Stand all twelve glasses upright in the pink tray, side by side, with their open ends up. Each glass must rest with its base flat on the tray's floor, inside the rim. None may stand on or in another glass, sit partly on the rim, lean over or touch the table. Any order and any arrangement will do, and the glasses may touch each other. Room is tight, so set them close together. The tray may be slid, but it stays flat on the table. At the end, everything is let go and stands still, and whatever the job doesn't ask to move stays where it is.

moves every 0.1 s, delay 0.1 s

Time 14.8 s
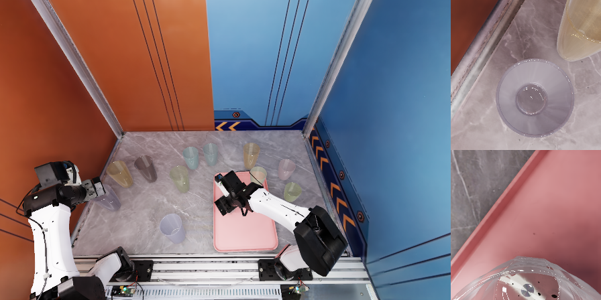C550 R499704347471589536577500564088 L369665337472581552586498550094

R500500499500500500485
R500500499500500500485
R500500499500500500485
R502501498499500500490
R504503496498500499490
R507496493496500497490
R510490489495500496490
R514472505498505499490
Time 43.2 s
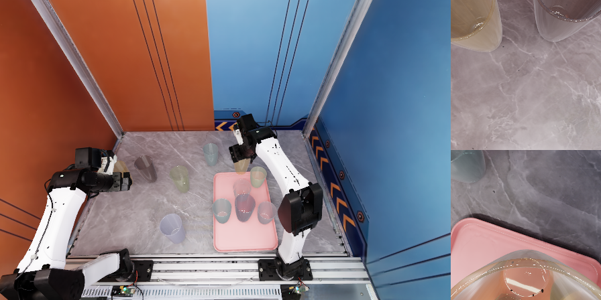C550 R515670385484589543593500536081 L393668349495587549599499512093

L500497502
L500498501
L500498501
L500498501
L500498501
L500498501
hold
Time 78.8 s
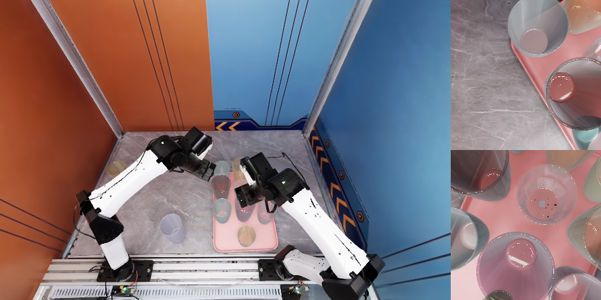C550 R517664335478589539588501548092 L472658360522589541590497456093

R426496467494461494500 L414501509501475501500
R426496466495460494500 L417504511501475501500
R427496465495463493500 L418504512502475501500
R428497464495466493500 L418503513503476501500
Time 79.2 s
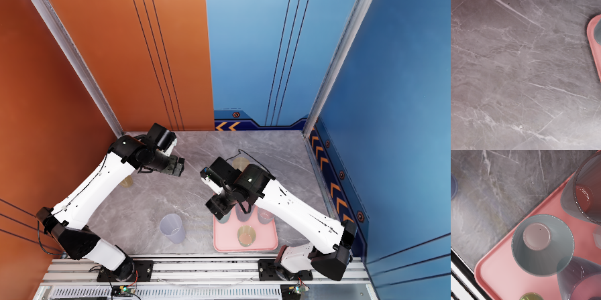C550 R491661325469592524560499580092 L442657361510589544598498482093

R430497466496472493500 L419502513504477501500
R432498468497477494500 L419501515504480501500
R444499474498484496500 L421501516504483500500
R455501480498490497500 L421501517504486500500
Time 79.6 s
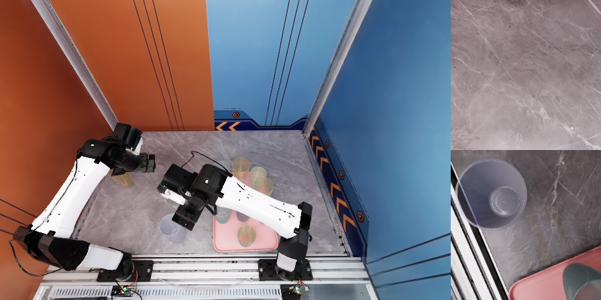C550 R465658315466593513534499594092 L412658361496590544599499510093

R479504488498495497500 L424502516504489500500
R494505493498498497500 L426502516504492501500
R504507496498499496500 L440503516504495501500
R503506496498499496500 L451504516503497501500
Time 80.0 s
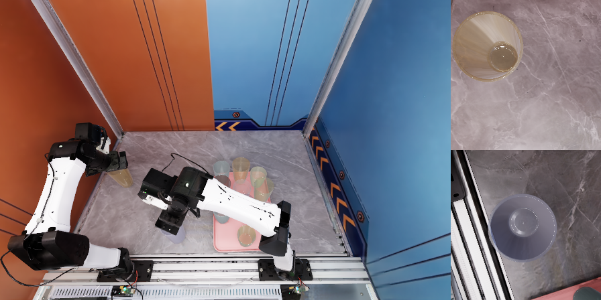C550 R456657312465593511528499596092 L385659361488589543595499530093

R503506497498499496500 L473503518
R502506497498499497500 L488500518503502501500
R500506497 L496496518504503501500
R499505498 L498495517505502501500
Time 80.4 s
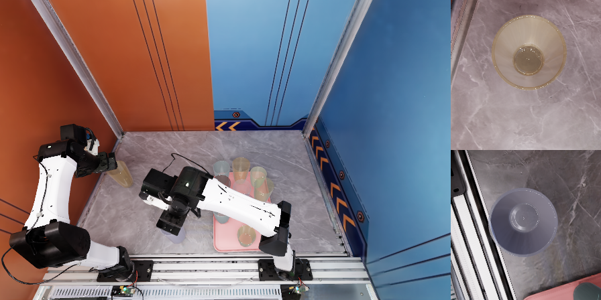C550 R457658312466594511528499596092 L376661361487590541595499533093

R499505499 L497496517505502501500
R499503499 L497497516504501501500
L497497514504501501500
L498497510
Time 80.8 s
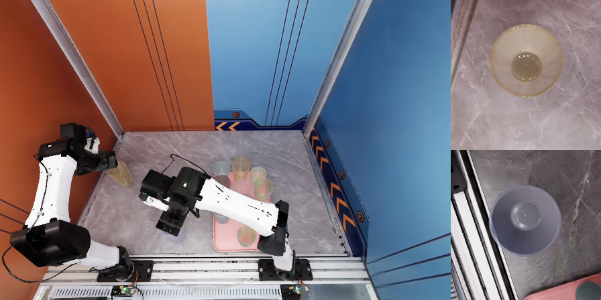C550 R457659312468594509528500596092 L376660364487589543595499531093

L499498505
L500498502
hold
hold
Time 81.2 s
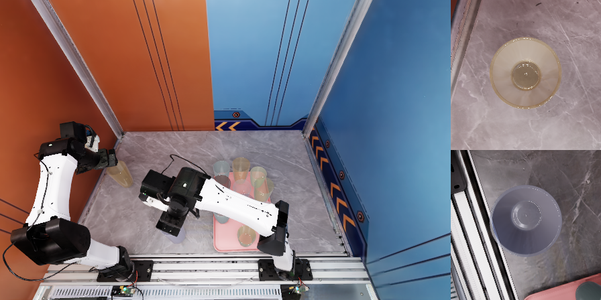C550 R456659311468594509527500596092 L376660366486588546595499531093

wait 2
R496501502501500502500
R491503503502500504500
R489513503502501505500
R490520502502501505500
R491524503502501506500
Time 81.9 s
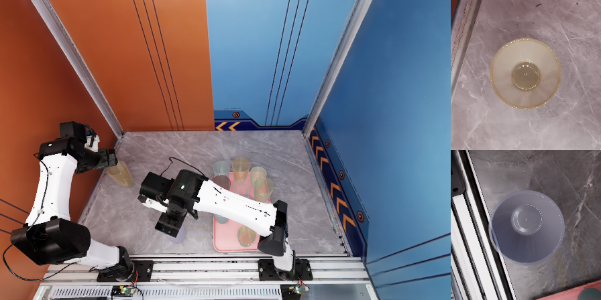C550 R455664311469595509527500596092 L376660366486588546595499531093

R489522504503501509500
R488527505503501509500
R487534505503501508500
R485537506502501506500
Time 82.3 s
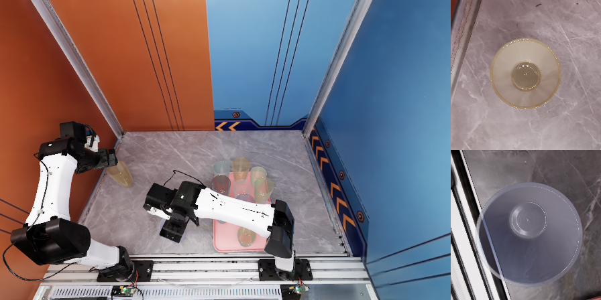C550 R455677311469595508526500596092 L376660366486588546595499531093

R484537506502501504500
R480527507502501503500
R478524508501501502500
R479520508
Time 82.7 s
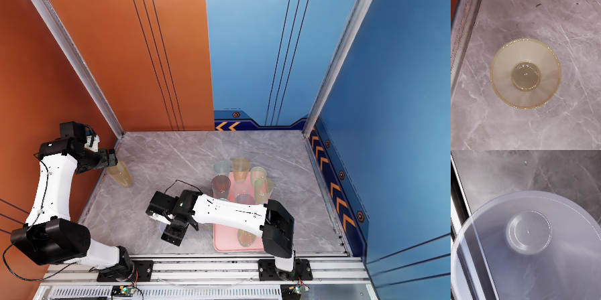C550 R452688312468594509526500597093 L376660366486588546595499531093

R480512508
R484502507
R487496506502501503500
R492496504502501502500
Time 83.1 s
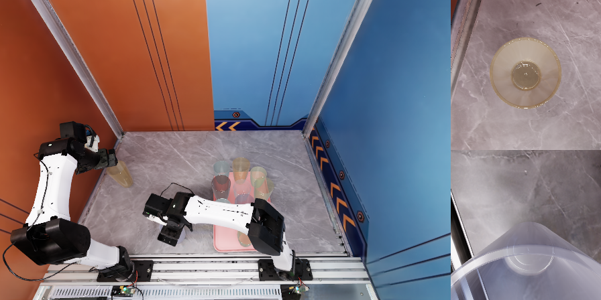C550 R447693313470595508526500597093 L376660365487588545595499531093

R495498504
R496500503
R497500503
R497500502
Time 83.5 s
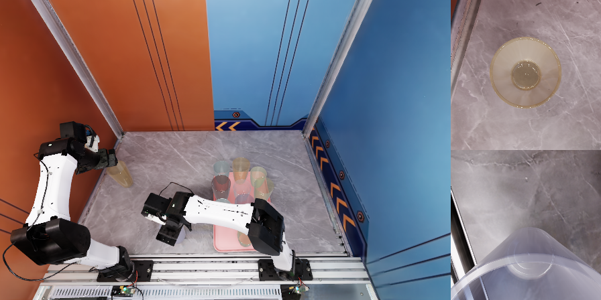C550 R446693313469595508526500597093 L376660365487588545595499531093

R498499502
R499499502
R499499502
hold
hold
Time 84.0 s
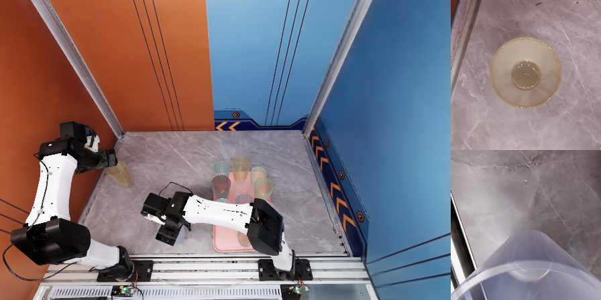C550 R446693313468594509526500597093 L376660365487588545595499531093

hold
hold
hold
R500501500500500500472
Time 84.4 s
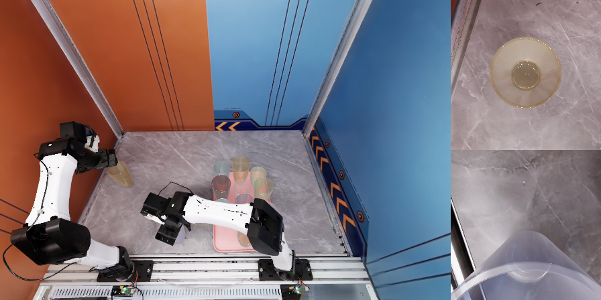C550 R446692314468594509527499596093 L376660365487588545595499531093

R500500500500500500472
R500500500499500500485
R500500499499500500484
R500500500499500500484
R503502499499500499490
R506503498499500497490
R514493496498501494490
R521483494497501491490
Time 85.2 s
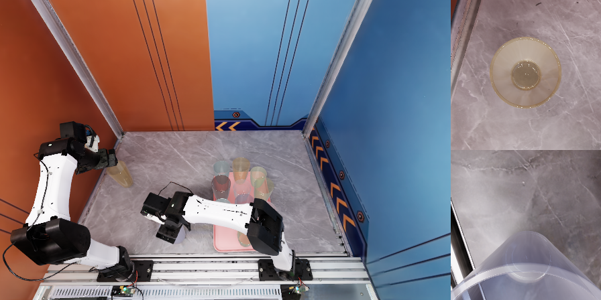C550 R446692314469594509527499596082 L376660365487588545595499531093

R522460494497504490490
R520440496498506492490
R512426501500510501490
R511424504502514508490
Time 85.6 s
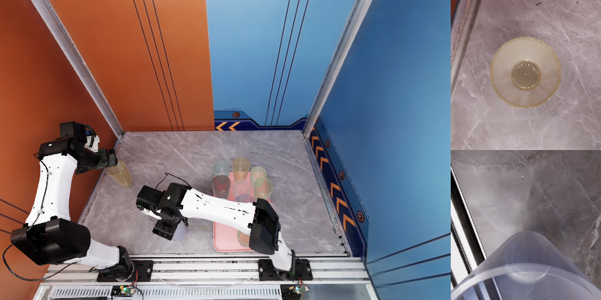C550 R447678314471595509530500595082 L376660365487588545595499531093

R544453501501518503490
R574478498500521497490
R599494495499523494490
R604490496500525497490
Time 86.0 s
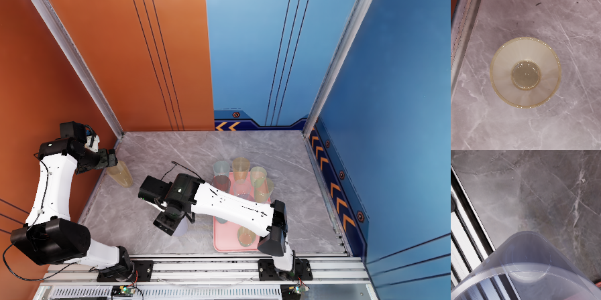C550 R457666313471595514544501590082 L376660365487588545595499531093

R600487500502527500490
R597491501502528500490
R595496501503527500490
R594499501504525499490
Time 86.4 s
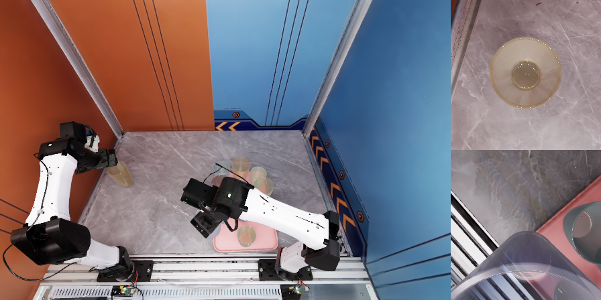C550 R488662312475595521565500576082 L376660365487588545595499531093

R594500498506521501490
R593501494507518502490
R587504492506512502490
R580504492504508501490
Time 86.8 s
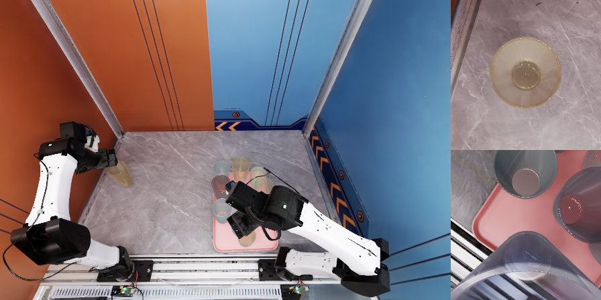C550 R516661311476592531581501559082 L376660365487588545595499531093

R563511497500507497490
R547517498496505496490
R527529497492501494490
R516535494492499496490
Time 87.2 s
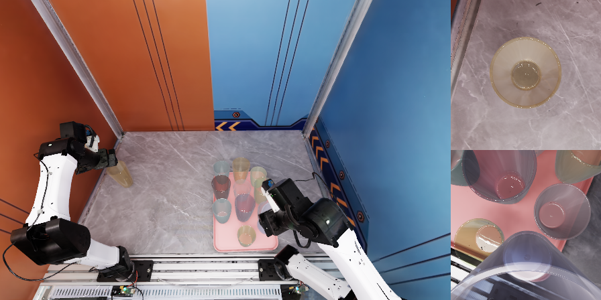C550 R538662313484591538591499541082 L376660365487588545595499531093

R505526491495494498490
R501513494498495501490
R498503498501496502490
R498502499502497502490
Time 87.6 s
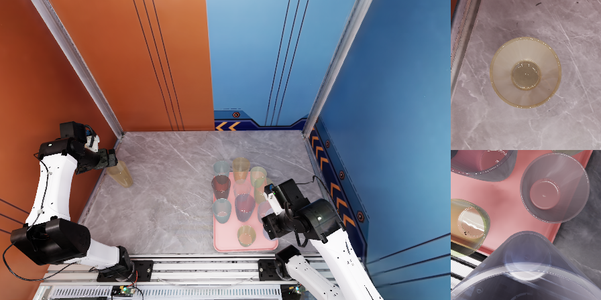C550 R542670311488594531591498542082 L376660365487588545595499531093

R498502498502497502490
R498502498501498502490
R499502498
R499502499
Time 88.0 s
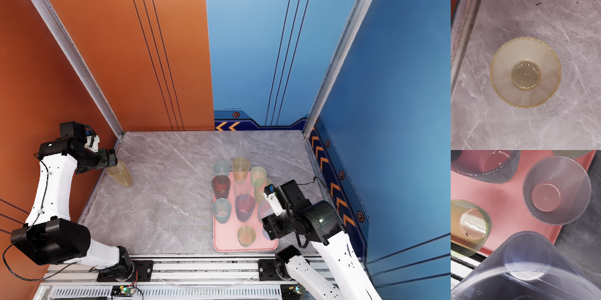C550 R541670311486594532590499543082 L376660365487588545595499531093

hold
hold
hold
hold
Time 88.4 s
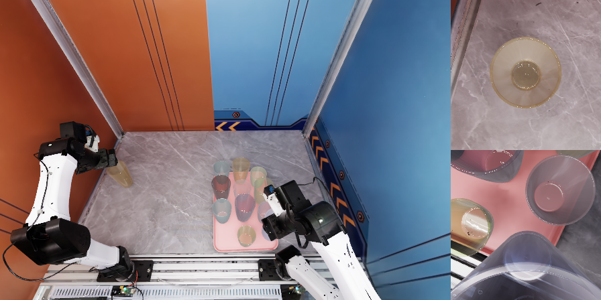C550 R541670311485594531590500544082 L376660365487588545595499531093

hold
R499503502501500500490 L498503506502500501500
R499507503503500501490 L496507513505500501500
R499517503 L494521517506500502500
R499525502 L493536519506500502500
R499532502 L494548518504500501500
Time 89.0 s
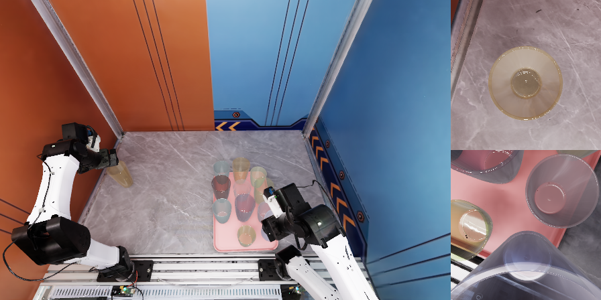C550 R541674311484593532590500544082 L375664368486587547595499531093

R499534502 L493550519505500501500
R499529503 L493547521504500501500
R499524503502500500490 L492547522502500500500
R499518503 L491538524501500500500
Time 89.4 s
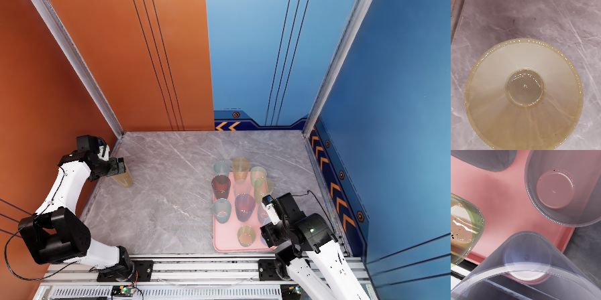C550 R542686310485594531590500544082 L374681371486588546595499531093

R500516501500500500490 L492531523500500500500
R500509501 L492519520
R500503501 L493512518
R499499502 L494504514
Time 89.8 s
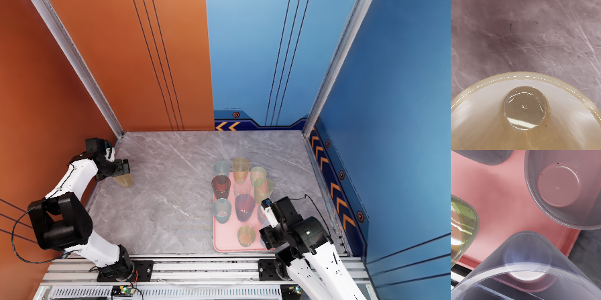C550 R542691310485594530590500544082 L372691377487589543595499531093

R499499501 L495498511
L496496507
L497497505
L497498504
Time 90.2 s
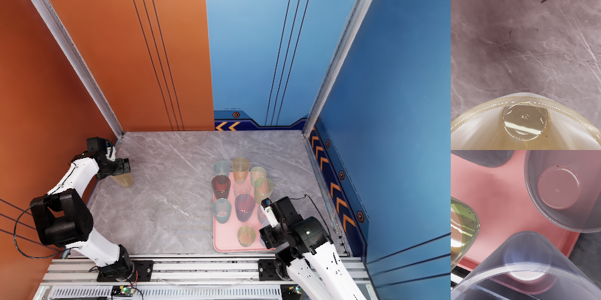C550 R542691310485594531590500544082 L372692379487589544595499531093

L497498504
L497499503
L498500502
hold
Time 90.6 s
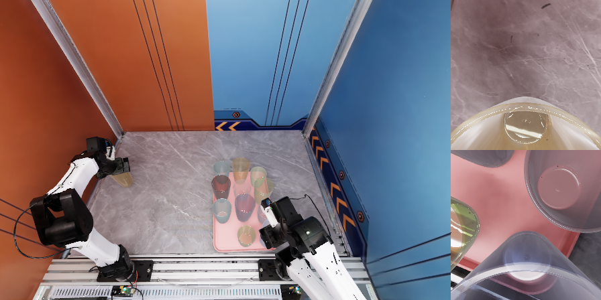C550 R542691310485594531590500544082 L371691380486588545595499531093

hold
hold
hold
hold
R501500499500500499514 L500500500499500499474
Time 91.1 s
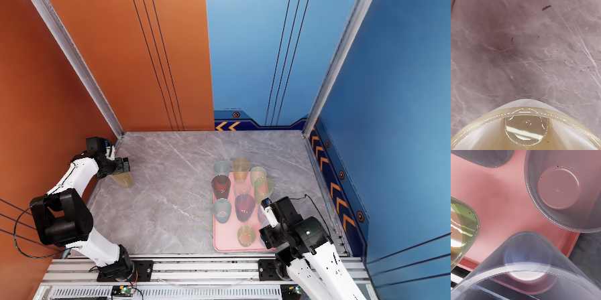C550 R542691310485594531590500544082 L371691380486588546595499531094

R502501497499501499513 L500500500499500499474
R505491492496502498510 L501502496497500499485
R508481487494503497500 L503504491496500499485
R503452497498503499500 L504492488495500499485
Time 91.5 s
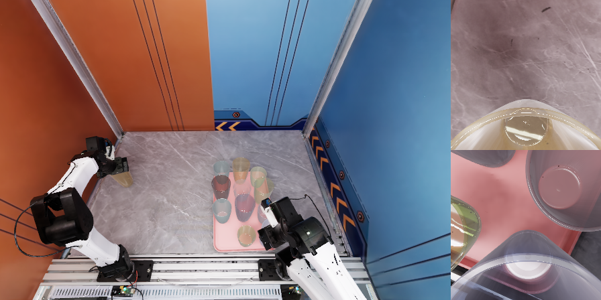C550 R542690310485594531590500544093 L371691380487588546595498531083

R498431508503503501500 L505480486494500498490
R508428535509514503500 L518466473496502499490
R521437556512524503500 L531456463500505500490
R537468571511531501500 L548462443500510500490
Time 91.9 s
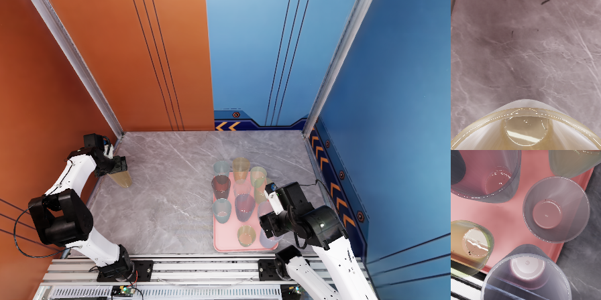C550 R542668317484590541594501535093 L372687377488590542595498530083

R539489581511529501500 L559470431500513500490
R537507577508523500500 L564488425497516500490
R536514573505519500500 L563500425495517500490
R528515555502512500500 L562505430495518500490
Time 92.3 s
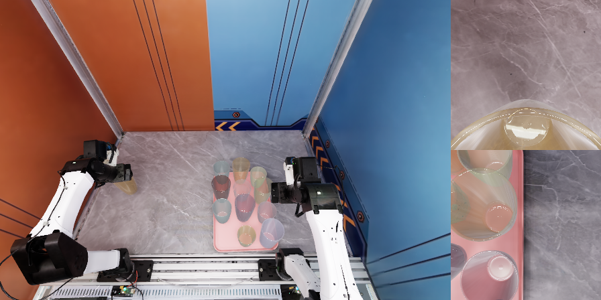C550 R555664339499586550600500502093 L390675359494588547599498515083

R522513541500508500500 L560505433497517501490
R512507523501504500500 L562503440499517500490
R506502511 L562502446500517500490
R503500505 L564502452500518500490
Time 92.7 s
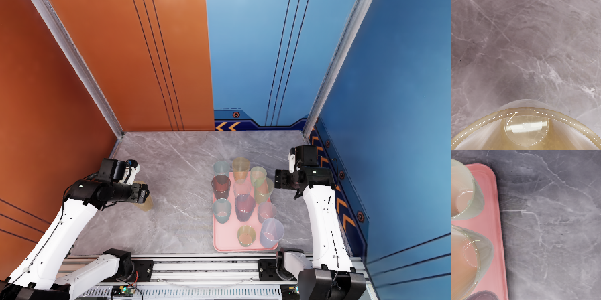C550 R561669351503587549600500493093 L415674340509588547599497487083

R503501503 L566504457500518501490
R503501502 L569504461500518501490
R502502501 L572503466501518500490
R501502501 L574499473502516500490
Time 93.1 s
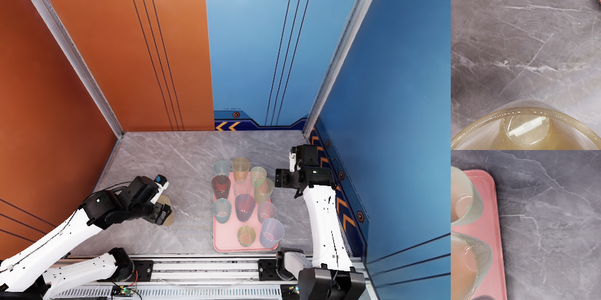C550 R561668352504586550600500493093 L441676325523589540589497455083

L579493479504516497490
L582490484505514496490
L582491486504513496490
L579492488504510497490
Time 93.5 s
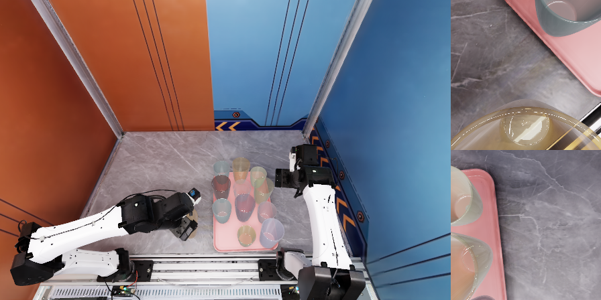C550 R561669352504587550600500493093 L467677316529590532576498435083

L577492489504508497490
L563492492504505497490
L550492494504502497490
L526492499503499497490
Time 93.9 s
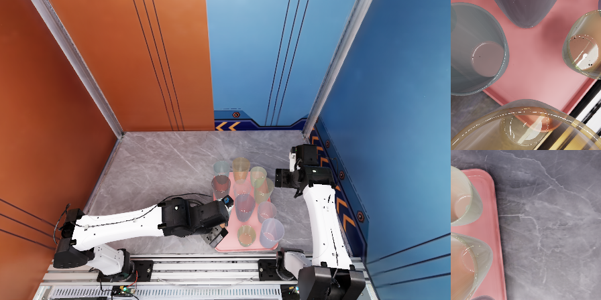C550 R561669352504587550600500493093 L492678311534590528567498426083

L511492501503497498490
L500493502503497498490
L499494502503497499490
L499494502503498499490
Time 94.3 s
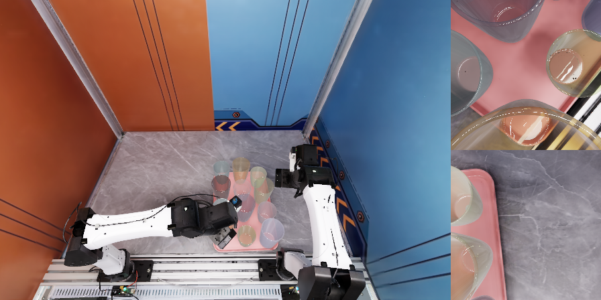C550 R561669352504587550600500493093 L497677311535589528567497425083

L498494502503498499490
L499495501503498499490
L499495501
L499496500
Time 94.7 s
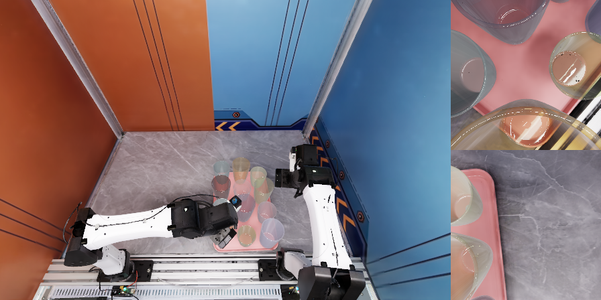C550 R561669352504587550600500493093 L497677311535589530568499426083

L499496501
L499496500
L499496500
L499497500
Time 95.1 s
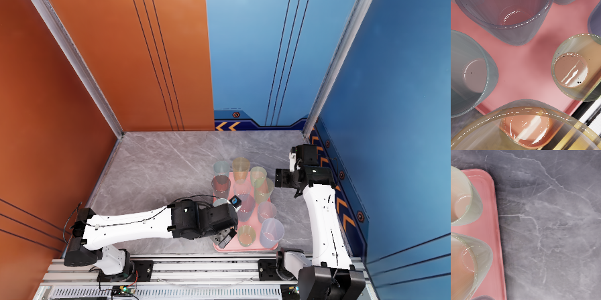C550 R561669352504587550600500493093 L497677312534588532568500427083

L500497500
L500498499
hold
hold
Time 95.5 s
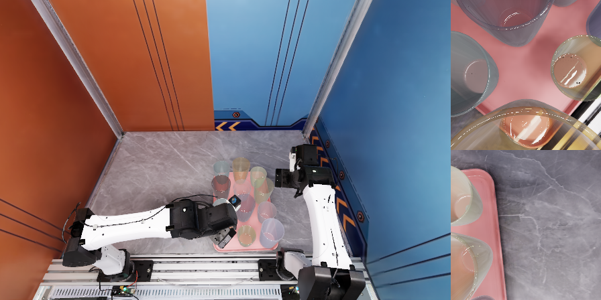C550 R561669352504587550600500493093 L497676312535588532568499427083

hold
L504503498500500498490
L508506497500500496490
L508517495500500497490
L505529495
L500537496
L499537498500500501490
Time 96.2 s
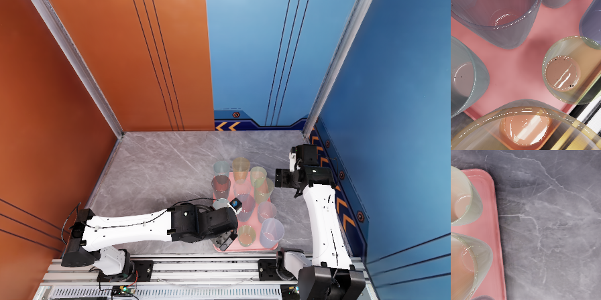C550 R561669352504587550600500493093 L498680310537587532568498426083

L498530500500500501490
L498525500500500501490
L499517500
L499513500
